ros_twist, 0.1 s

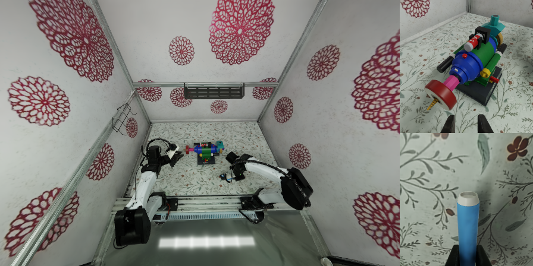R 156 -185 41, -1 0 -100, 97 24 -1, 14. L 262 186 188, 53 -77 -36, -82 -57 0, 22. Camera -137 65 878, 65 -1 -76, -2 -100 0

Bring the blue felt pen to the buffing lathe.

right_twist: {linear: {x: -0.016, y: -0.011, z: -0.034}, angular: {x: -0.06, y: 0.08, z: -0.01}}
right_gripper: {position: 0.000}
left_twist: {linear: {x: 0.000, y: 0.000, z: 0.000}, angular: {x: 0.00, y: 0.00, z: 0.00}}
left_gripper: {position: 0.022}
